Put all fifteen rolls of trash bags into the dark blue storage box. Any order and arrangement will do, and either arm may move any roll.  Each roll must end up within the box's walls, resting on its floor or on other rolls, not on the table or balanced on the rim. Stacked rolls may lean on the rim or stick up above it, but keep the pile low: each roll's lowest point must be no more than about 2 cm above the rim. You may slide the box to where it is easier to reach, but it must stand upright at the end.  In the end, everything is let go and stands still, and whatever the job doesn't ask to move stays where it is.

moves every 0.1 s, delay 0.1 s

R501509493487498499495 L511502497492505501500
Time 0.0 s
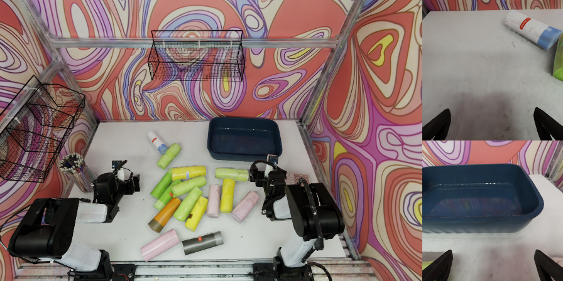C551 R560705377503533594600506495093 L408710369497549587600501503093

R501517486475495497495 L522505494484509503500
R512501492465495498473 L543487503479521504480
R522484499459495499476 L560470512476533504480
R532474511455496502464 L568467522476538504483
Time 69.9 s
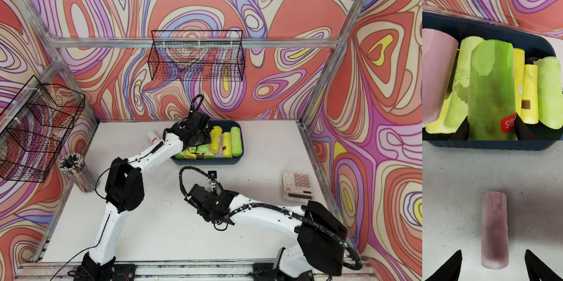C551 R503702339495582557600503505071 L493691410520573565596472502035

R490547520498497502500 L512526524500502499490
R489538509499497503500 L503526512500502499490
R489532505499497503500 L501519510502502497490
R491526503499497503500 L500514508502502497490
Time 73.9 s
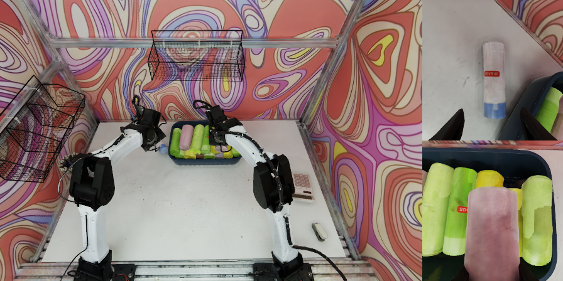C551 R511690403498584554600501501038 L432698410485581557576472559062

L501496501
L500496501
L500496501
L500496501
L500497501
hold
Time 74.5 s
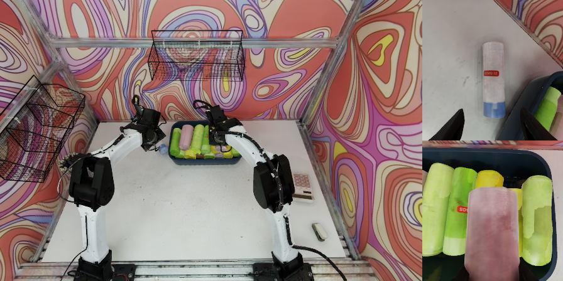C551 R511690403498584554600501501038 L432697410485581557576472559062

hold
hold
R506504509499499500490 L497503510500502500500
R512507519498497500490 L493506520500503500500
R519510535500498501490 L487516537502503500505
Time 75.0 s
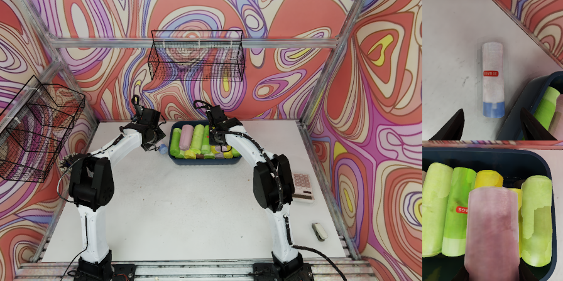C551 R512691404499584554600501501038 L432696411486580558576471558062

R523511545502498502490 L483533550502502501505
R515519533503498502490 L490554542
R503525520503498502490 L499562530498501501500
R494524505502497502490 L509556515498502501500
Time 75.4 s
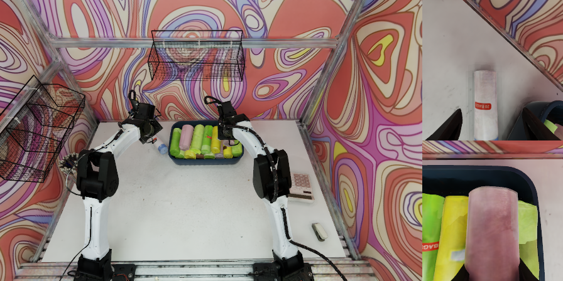C551 R522697416500584554600501498038 L426701423486578561575469558066

R488524499500497502490 L514546510499501500500
R490518496499497501490 L513539507
R493514493497498500490 L512540504498501501500
R496513491496499499519 L509536500497500501460
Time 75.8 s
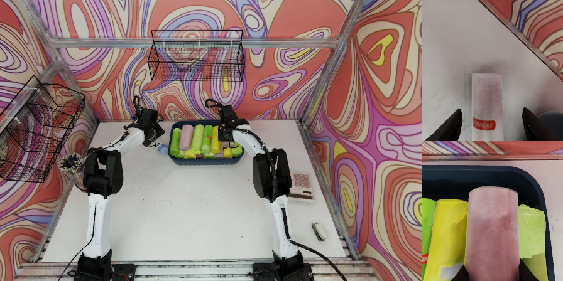C551 R521701418498582557600503499038 L427710427486578561576468557066

R498511490495499499519 L505533497496500501460
R498503480494500498517 L502530495495499502460
R502495469491500497500 L501530493494499502473
R508479456492502497500 L500515488492500502483
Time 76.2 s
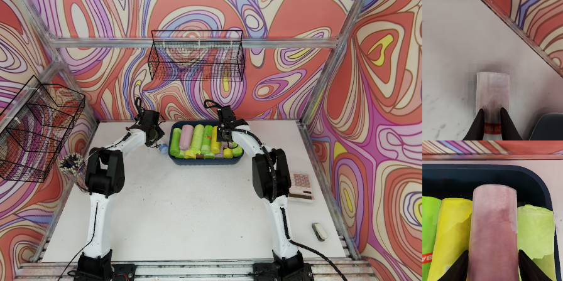C551 R519701418498582557600503500056 L428711427486578561576469557009

R514462446492504497500 L499501483489500503500
R530454433493507498508 L501476483491505502500
R542450432497509499508 L505452487495510501500
R548457426497509499510 L515440471499521500500
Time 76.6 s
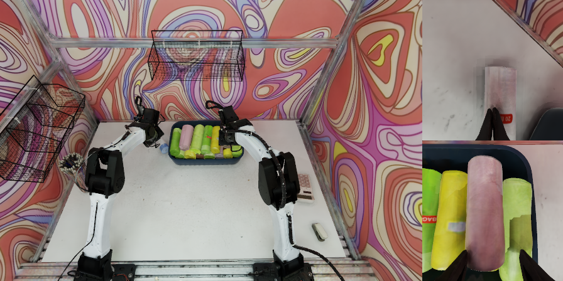C551 R524694404501585552600501497061 L428709424486582556577474558000

R549463426498509499506 L524435455502529499500
R548472428498509500505 L542450446501535500500
R546478427497508500500 L559466450499538501500
R541482431498506500500 L575488475498536501500
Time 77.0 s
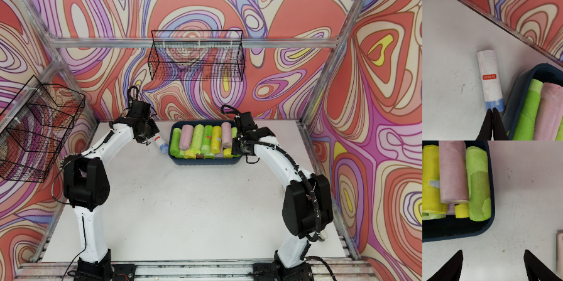C551 R540682379505586551599501488070 L434684410503579561590471533000

R537485435498505501500 L583506491497534502500
R528490448498503501500 L567513501497524501500
R520495459498502501500 L550518505498516501500
R509500473 L527522501497509502500
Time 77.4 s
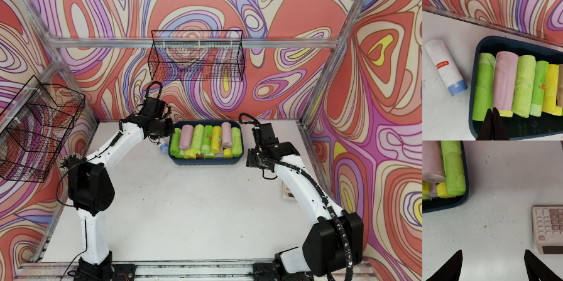C551 R550676364508585552598502483070 L456680408520578559595470507000

R503503481497499500500 L513521501496505502500
R500502488497498500500 L507518502497503502500
R500501490 L507517503497502501500
R500501490 L507518503497502501500
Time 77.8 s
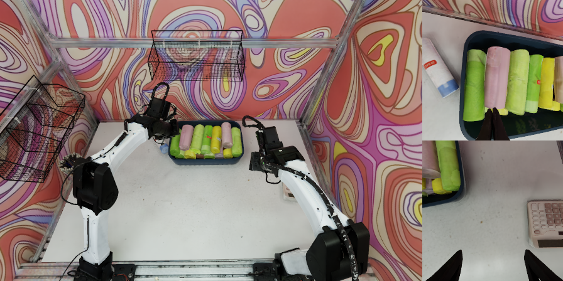C551 R551677361508585551598501482070 L459681407521579558596471504000

R500501490 L506518503497502501500
R500500491 L505516502498502501500
R499500493 L503510501
R499500497 L502502501
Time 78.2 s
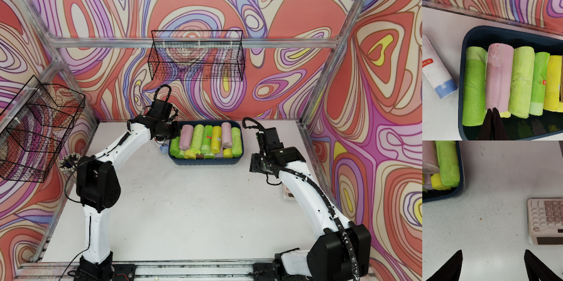C551 R551677359508586550599501483070 L460685408521580555596472504000

hold
hold
hold
hold
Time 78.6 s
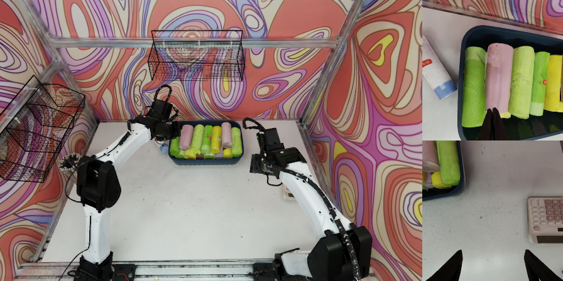C551 R551677359507587550599501483070 L460685408522580556596472503000

hold
L500502499
L500502499
L500502498
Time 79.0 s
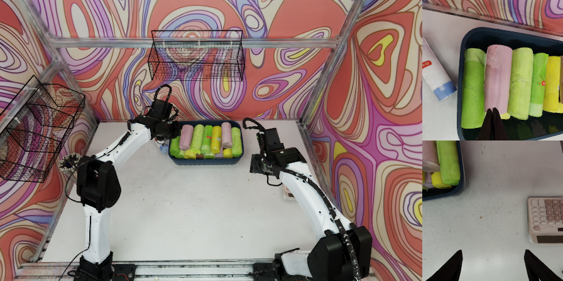C551 R551677359507587550599501483070 L460685409522580556596472503000

L500502498
hold
hold
hold
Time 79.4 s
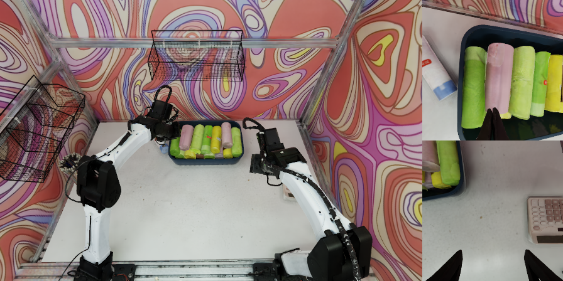C551 R551677359507587550599501483070 L460686408521580556596472503000

hold
L487498500498495499514
L474498500496489499509
L455504501494478498540
L438509502493467498536
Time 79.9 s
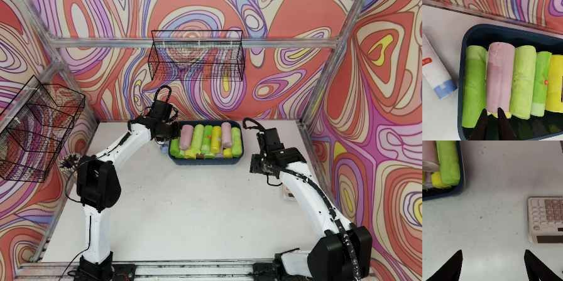C551 R551677359507587550599501483070 L459686408521581555596472506017

L431515506492462498538
L433517508493460498518
L449517510495468498509
L462521511496476499500
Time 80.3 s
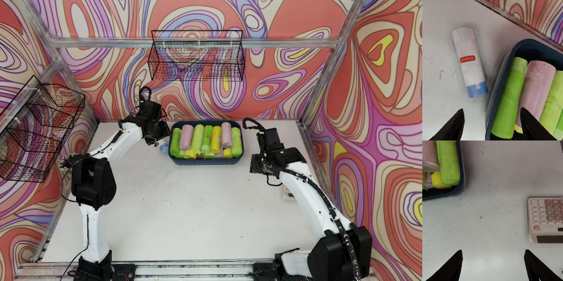C551 R551677359507587550599501483070 L442691410506584553588470537062

L476516508497484500500
L484506506499490501500
L488497505500493501500
L489494505501494501500
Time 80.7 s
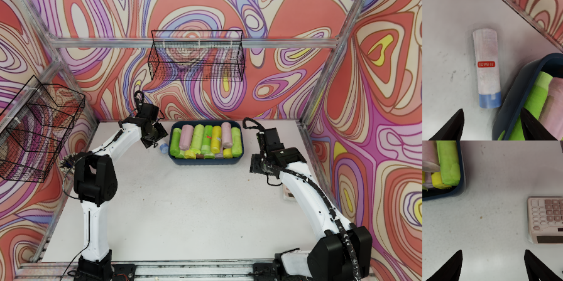C551 R551677359507587550599502483070 L437697411500586550582471549062

L489496504500495501500
L489499502500495502500
L490500502499496502500
L493501501499497501500
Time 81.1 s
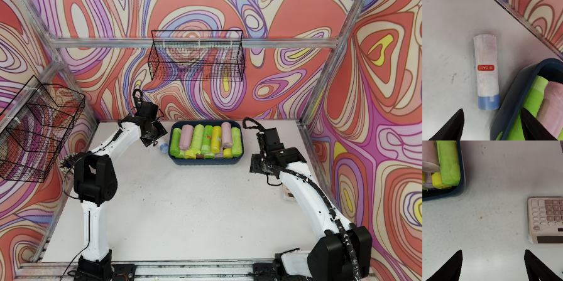C551 R551677359507587550599502483070 L435695412499586551581471551062

L496501500
L499501499
hold
hold
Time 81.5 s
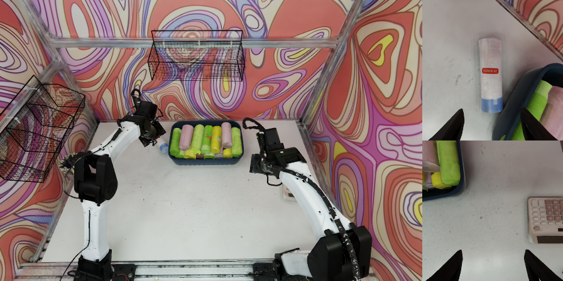C551 R551677359507587550599501483070 L434695412497586550580472553062

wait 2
L496505508
L491510515499501500500
L486523531500500500505
L484533541501499499505
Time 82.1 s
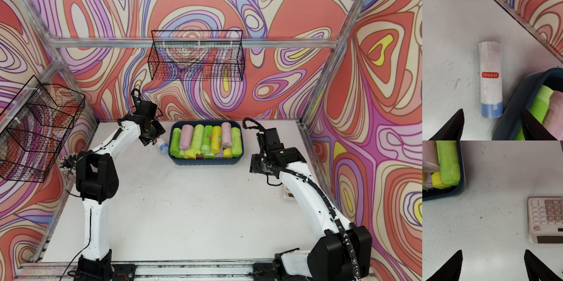C551 R551677359507587550599501483070 L432697416496586551579472554063

L494539536503499499500
L506539529504499498500
L514533516503501498500
L515527511503501498500
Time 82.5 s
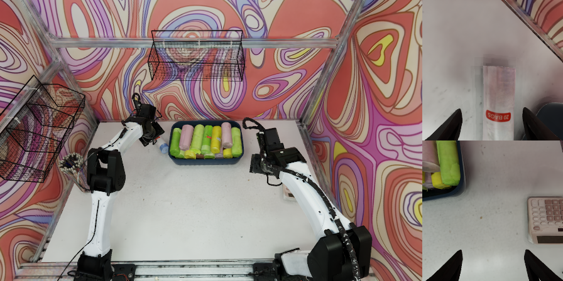C551 R551677359507587550599501483070 L427712425493587549577473558067

L515521507503501499500
L514519504
L511516501500501500460
L507513499499501500460
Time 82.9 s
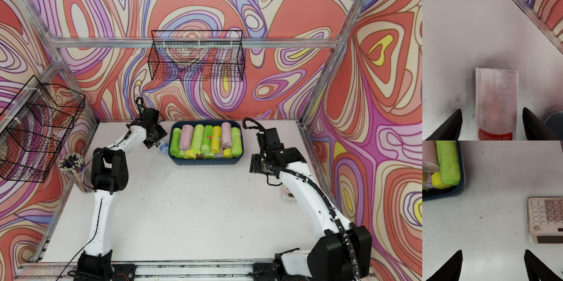C551 R551677359507587550599501483070 L430717427494586551577471557057

L505508499499501500460
L504506498499501500466
L504506497498502500466
L503507495498502501466
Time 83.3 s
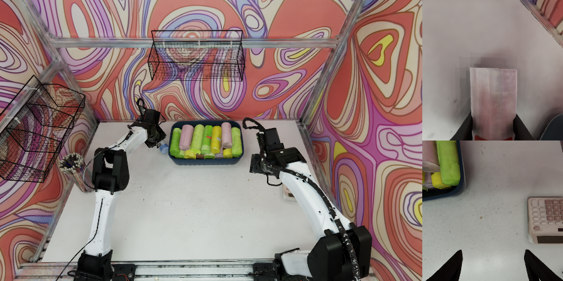C551 R551677359507587550599501483070 L430719427494586551577471557034

L499493492496503501490
L494479488494504501490
L492458491496507501490
L490440496500509499490
